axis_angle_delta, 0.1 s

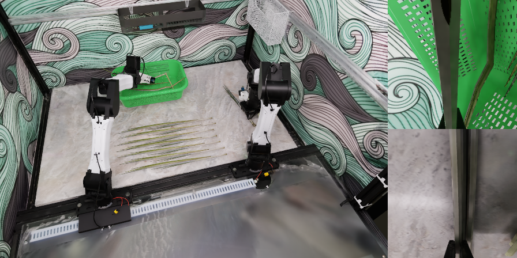R 257 -388 24, 3 0 -100, 9 -100 0, 6. L 622 129 109, 87 11 -48, -48 36 -80, 2. Camera -509 94 929, 63 -17 -75, -26 -97 0

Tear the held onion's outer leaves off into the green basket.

right position: -0.2 0.1 0.0; rotation: 0.21 0.97 0.10 0.8; gripper: 0.4
left position: -0.1 0.1 -0.6; rotation: 0.20 0.93 -0.30 0.6; gripper: 0.1
